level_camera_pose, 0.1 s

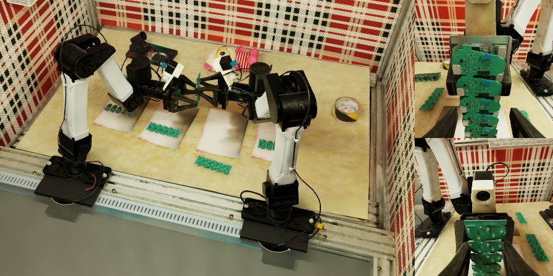R -19 865 1007, -97 1 25, 25 3 97, 36. L -37 905 1007, 96 0 -26, -26 -3 -96, 59. Camera 1068, 0 73 68, 100 0 0
R495716502403501525525503597036 L491726502596500474474497404059

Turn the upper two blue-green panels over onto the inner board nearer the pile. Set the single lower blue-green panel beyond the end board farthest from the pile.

R495716502403501525525503597026 L491727502597501475475496403059
